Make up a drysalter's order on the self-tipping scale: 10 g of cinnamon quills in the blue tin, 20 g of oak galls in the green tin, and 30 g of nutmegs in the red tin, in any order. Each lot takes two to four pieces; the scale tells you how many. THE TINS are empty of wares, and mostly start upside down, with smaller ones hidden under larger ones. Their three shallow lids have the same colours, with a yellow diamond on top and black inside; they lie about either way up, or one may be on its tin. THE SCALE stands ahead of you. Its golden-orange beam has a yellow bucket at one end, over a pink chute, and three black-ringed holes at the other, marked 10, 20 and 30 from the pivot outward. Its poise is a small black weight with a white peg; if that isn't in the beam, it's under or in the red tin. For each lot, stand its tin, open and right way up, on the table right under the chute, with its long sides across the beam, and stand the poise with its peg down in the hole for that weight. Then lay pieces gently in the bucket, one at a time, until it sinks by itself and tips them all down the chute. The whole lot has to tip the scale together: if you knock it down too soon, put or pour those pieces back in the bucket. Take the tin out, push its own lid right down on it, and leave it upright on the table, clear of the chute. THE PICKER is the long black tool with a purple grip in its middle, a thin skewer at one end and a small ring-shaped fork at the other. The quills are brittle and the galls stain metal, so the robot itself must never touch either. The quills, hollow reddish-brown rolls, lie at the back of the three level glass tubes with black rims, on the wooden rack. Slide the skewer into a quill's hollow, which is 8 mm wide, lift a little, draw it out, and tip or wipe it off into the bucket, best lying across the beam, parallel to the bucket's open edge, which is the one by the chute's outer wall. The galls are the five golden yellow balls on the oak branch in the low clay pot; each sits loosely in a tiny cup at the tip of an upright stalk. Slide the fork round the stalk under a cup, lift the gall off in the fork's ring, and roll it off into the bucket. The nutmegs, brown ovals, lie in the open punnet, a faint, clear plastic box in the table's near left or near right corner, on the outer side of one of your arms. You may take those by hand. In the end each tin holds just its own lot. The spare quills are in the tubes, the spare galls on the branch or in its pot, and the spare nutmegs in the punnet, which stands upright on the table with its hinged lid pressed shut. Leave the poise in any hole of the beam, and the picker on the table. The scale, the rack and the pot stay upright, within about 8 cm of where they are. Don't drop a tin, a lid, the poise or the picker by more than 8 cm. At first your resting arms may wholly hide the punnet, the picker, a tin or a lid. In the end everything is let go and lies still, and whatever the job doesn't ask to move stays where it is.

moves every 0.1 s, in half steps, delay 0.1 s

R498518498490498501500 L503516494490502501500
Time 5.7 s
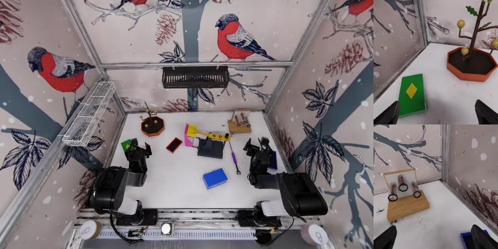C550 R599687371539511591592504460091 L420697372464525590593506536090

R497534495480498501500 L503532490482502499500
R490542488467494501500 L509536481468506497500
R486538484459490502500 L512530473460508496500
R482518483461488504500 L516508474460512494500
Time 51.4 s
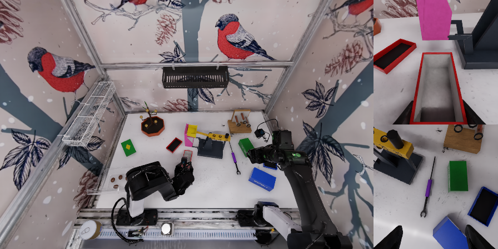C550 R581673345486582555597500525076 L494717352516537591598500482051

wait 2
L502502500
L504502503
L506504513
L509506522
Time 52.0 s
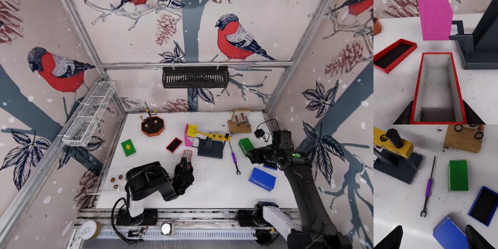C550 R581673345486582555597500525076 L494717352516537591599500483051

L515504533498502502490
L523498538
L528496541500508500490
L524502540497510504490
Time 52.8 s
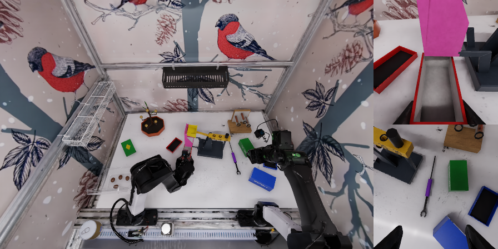C550 R581673345486582555597500525076 L495717366513537592599500486051

L524504558497510504490
L524504558497508504490
L521502548498508502490
L521504535500508502490
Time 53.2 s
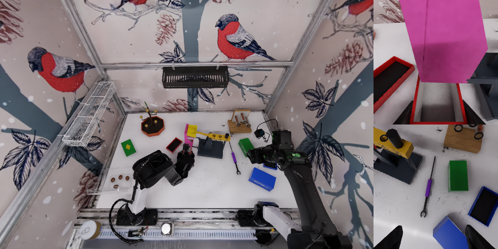C550 R581673345486582555597500525076 L497717375513537592599499487051

L516508516497508504490
L515510508497506504490
L516504504498506502490
L515500506500506500490
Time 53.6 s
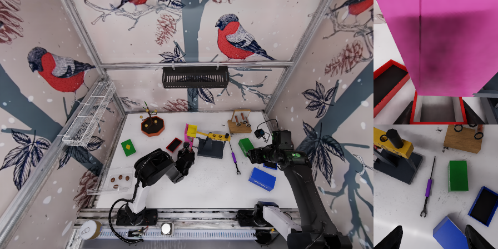C550 R581673345486582555597500525076 L497718377513537592599500486051

L516500504500506500490
L516500504500506500490
L516498504500506500490
L514498504500506500490
L510500501
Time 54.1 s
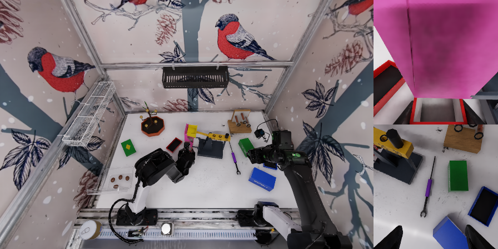C550 R581673345486582555597500525076 L498718377514537592599500485051

L504502501
hold
hold
hold
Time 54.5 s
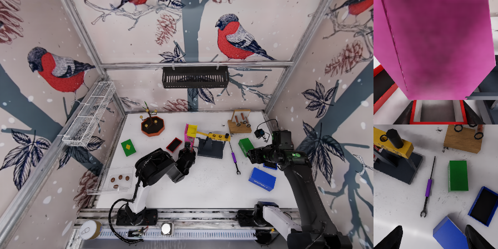C550 R581673345486582555597500525076 L499719377515538591599500484051

L500498500500500500515
L500498500500500500515
L498498502500498500511
hold
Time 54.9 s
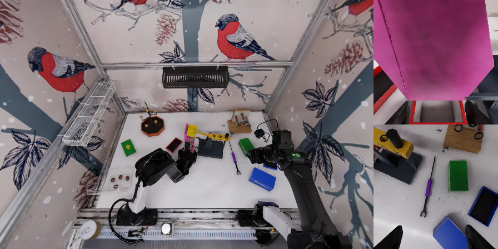C550 R581673345486582555597500525076 L499719377515538591599500483065

L493498481498496500500
L488496460
L472500431491494507500
L459500409484494510500
L427496406472494514500
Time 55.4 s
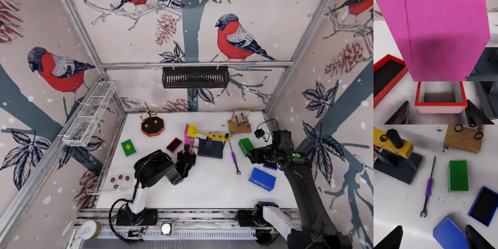C550 R581673345486582555597500525076 L496719370515542590599502483065

L396502412461492519500
L367508416452490521469
L357516416446492522469
L351526412442494522484
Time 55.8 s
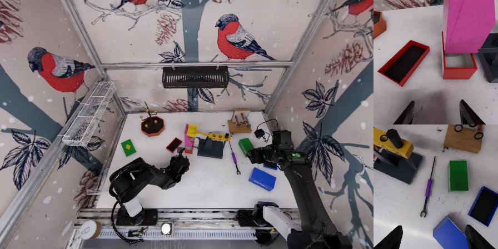C550 R581673345486582555597500525076 L481713360509555583599504486035

L352530406438498521500
L352530404436500521500
L357530400434502523500
L360522397434504523500
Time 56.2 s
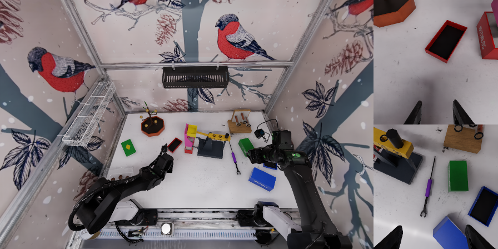C550 R581673345486582555597500525076 L458710352502571570600505492035

L364514393432506520500
L367488402437506517500
L374466409444506512500
L375460415448504511500
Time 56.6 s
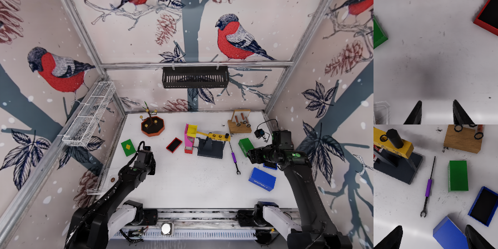C550 R581673345486582555597500525076 L433706343491586551599512499035

L375460417452502511500
L379480426456498510500
L384496435458496510500
L411522445463496507500
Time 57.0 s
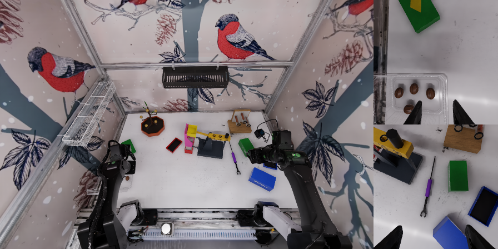C550 R581673345486582555597500525076 L409699335480592533598519508035

L434532456471496504500
L466528467480498501500
L485522476486498500500
L497512481492498499500
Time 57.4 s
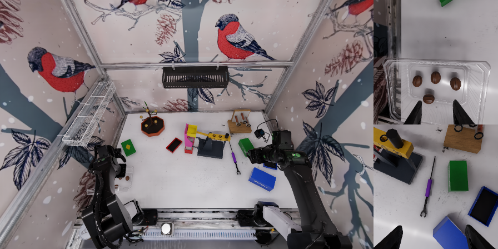C550 R581673345486582555597500525076 L400703331479595522598520509035

L500510484494498499500
L502508484494498499500
L506508487
L506508485494500499500
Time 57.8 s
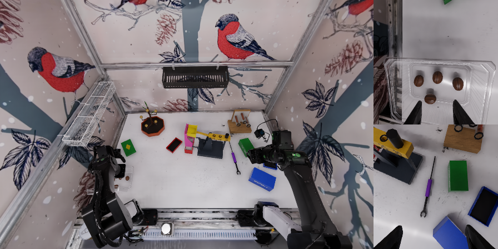C550 R581673345486582555597500525076 L400704331478595521597520510035

L506508485494500499500
L506508485494500499500
L506506487
L506504489
L503502492
L503500496
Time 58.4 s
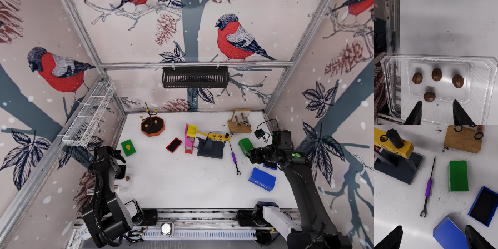C550 R581673345486582555597500525076 L400705329479596519598520509035

hold
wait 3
L498500500498498500500
L499502496496496501500
L495508503486492500500
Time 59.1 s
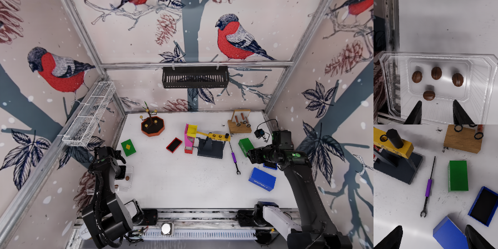C550 R581673345486582555597500525076 L400705328478596518597520509035

L490516511476490500500
L485530530474490500500
L478534543477492503500
L474544539490494503500
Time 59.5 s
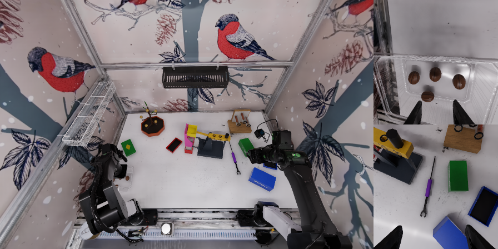C550 R581673345486582555597500525076 L399710330480598503598520508035

L471552534
L475548521504498503500
L483550508
L490542497498498500500
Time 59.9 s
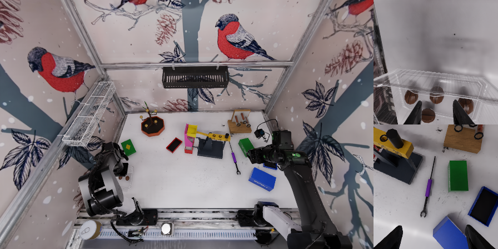C550 R581673345486582555597500525076 L397718333480598500598520509035

L495534493496498497500
L496522497
L496514497
L498510500
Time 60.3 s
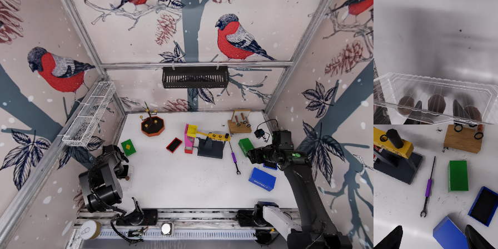C550 R581673345486582555597500525076 L397721332480598499598520509035

L498508500
L500508498
L500508498
L500504498
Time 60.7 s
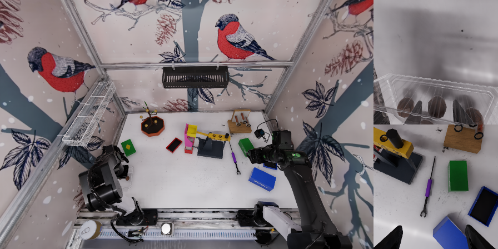C550 R581673345486582555597500525076 L396722332480598499598520509035

hold
hold
hold
hold
L502500500498502500479
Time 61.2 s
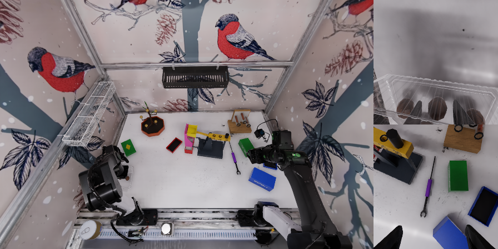C550 R581673345486582555597500525076 L396722332480598498598520509035

L502500500500502500479
L502500500500500500488
L502500502500500500493
L502500502500500500493
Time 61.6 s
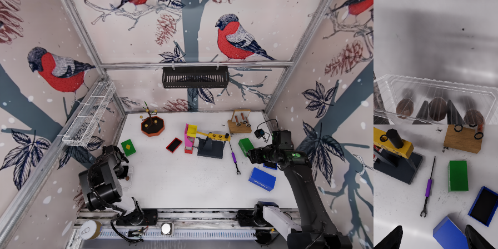C550 R581673345486582555597500525076 L396722332480598498598520509021

L500500500500500500493
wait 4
L505498493496500499490
L510496485492498497490
L519472479491498495504
L526448472487496494500
L531416478491494495500
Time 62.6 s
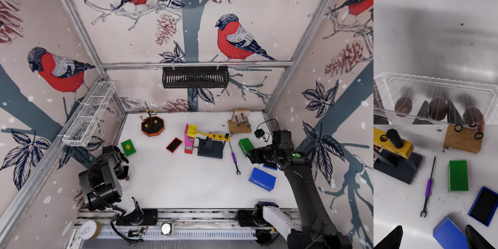C550 R581673345486582555597500525076 L398721329483598494598518508021

L529392494498492498500
L546390515506490499500
L567398526510490497500
L601414543515494494500
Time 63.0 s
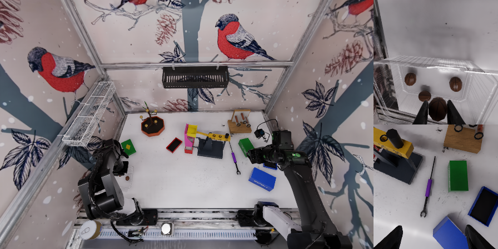C550 R581673345486582555597500525076 L404705333482598497598518509021

L621422554517494492500
L634426566518498490500
L637426571518498488500
L633432572516498488500
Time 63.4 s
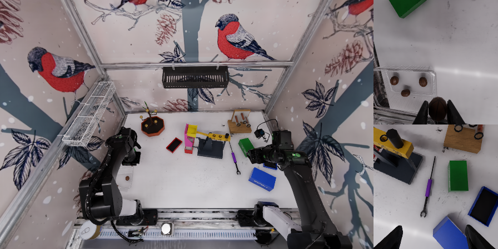C550 R581673345486582555597500525076 L425694345486599508599514503021

L633438570514498488500
L634436568516500490490
L634430568518502490504
L632426566520502491500
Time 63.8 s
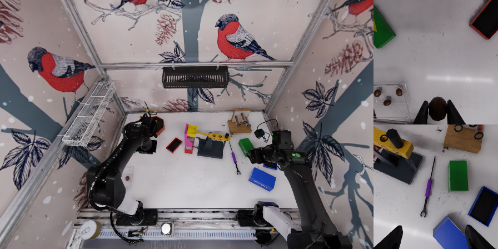C550 R581673345486582555597500525076 L448685357491598517600509497020

L628422563522504489500
L626422561524504491500
L625420561525506492500
L628424563527506492490
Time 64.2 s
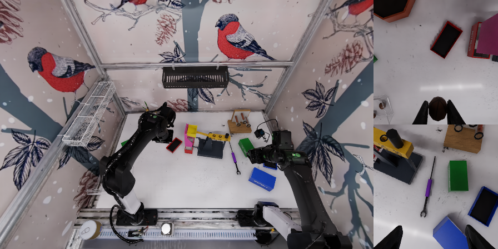C550 R581673345486582555597500525076 L472673368500596529599503490020

L628432565527506492504
L620456564523504493500
L612476563519504495500
L585500553512500498500
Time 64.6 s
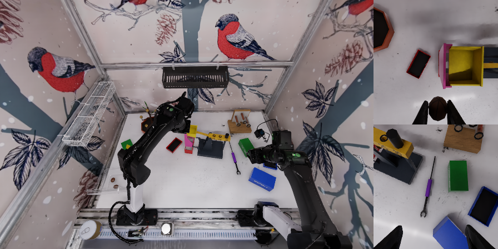C550 R581673345486582555597500525076 L494665378508591540599499483020

L565510542510500499500
L535506525506498501500
L518496517506498501500
L506486511508496501500
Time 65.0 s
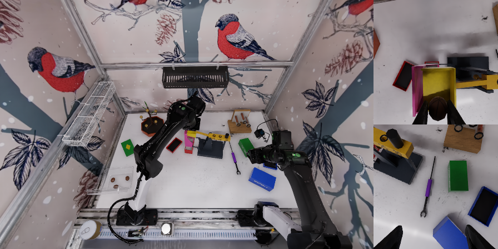C550 R581673345486582555597500525076 L503669383509591541598498481020

L501486506506496501490
L499490506506496501490
L501490506506498501504
L501492506506498501500
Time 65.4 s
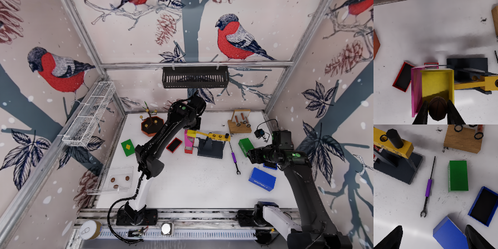C550 R581673345486582555597500525076 L503668383509590542598499482020

L501492506506498501500
L501492506
L501492506
L503494507
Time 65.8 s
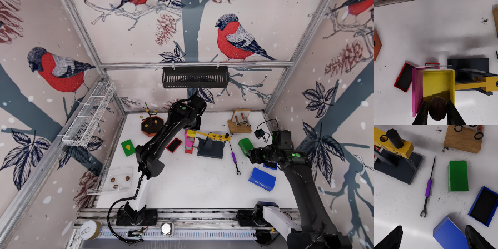C550 R581673345486582555597500525076 L503668383508590543598500482020

L503494505
L503498505
hold
hold
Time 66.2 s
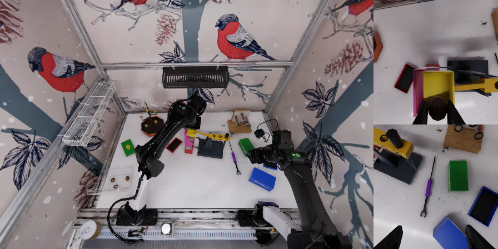C550 R581673345486582555597500525076 L503667384508589544598500483020

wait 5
L498502500
L498504500496500499500
L495522505492500501500
L493538509486500502500
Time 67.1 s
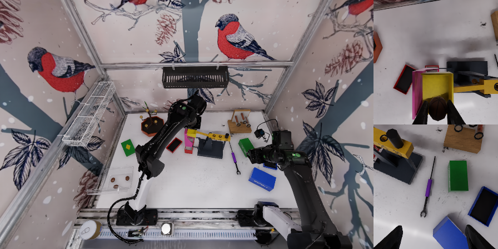C550 R581673345486582555597500525076 L504667385509589545598499483020

L493554509481502503500
L492560511479502505500
L490552511481502503500
L490542511485502504500
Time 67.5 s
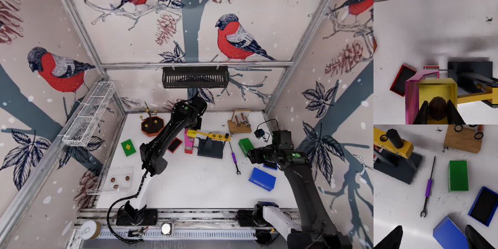C550 R581673345486582555597500525076 L504675388507592539599500484020

L492524503490502503500
L494510501494502501500
L494504499
L494504499
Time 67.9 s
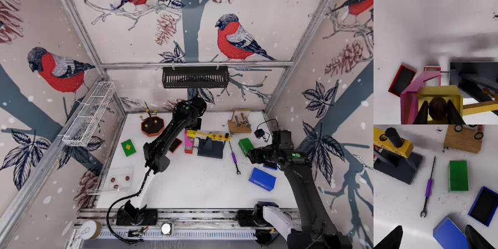C550 R581673345486582555597500525076 L504678389506593537599500484020

L496504501496502499514
L495504503498502498507
L498494500500502498500
L499486492504502499500
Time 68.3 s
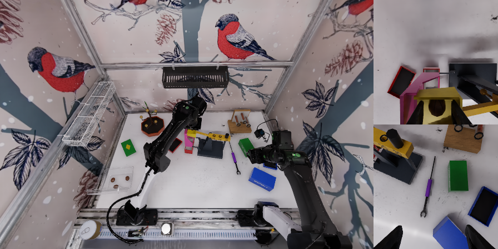C550 R581673345486582555597500525076 L504679390506593537599500484027

L499450480511502496500
L497424467517500494500
L497412465519502495500
L497414465517502494500
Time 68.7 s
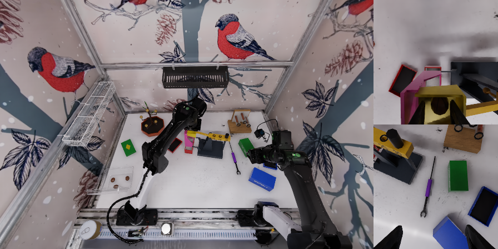C550 R581673345486582555597500525076 L504675387506592540599501483027

L493440477511500496500
L488470486
L485486490
L487488490
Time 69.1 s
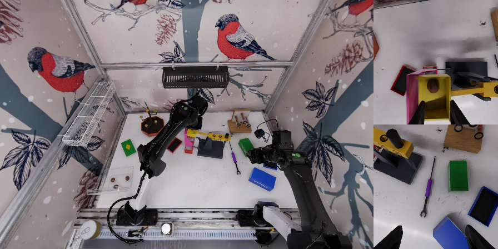C550 R581673345486582555597500525076 L505669385508590544598499482027

L487486490
L489480492
L491478493
L493480495
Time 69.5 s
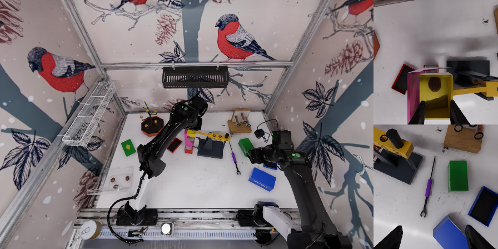C550 R581673345486582555597500525076 L504669385508590544599500483027

L495490495
L496498497
L498506498
L500508500
